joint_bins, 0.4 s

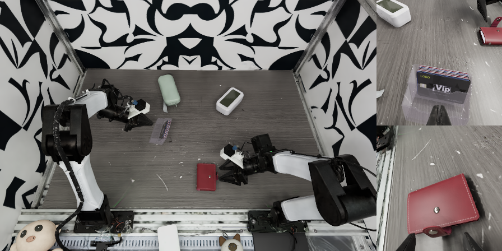R joints 13 83 23 -15 -56 -46, 166 -122 44, -5 84 -54, 91 -19 -37, 49. L joints 3 116 78 -55 59 95, 359 166 98, -2 -86 -50, -100 2 2, 0. Camera -93 18 839, 51 -1 -86, 0 -100 1

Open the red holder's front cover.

123 146 143 109 119 158 139 128 128 128 128 128 128 0
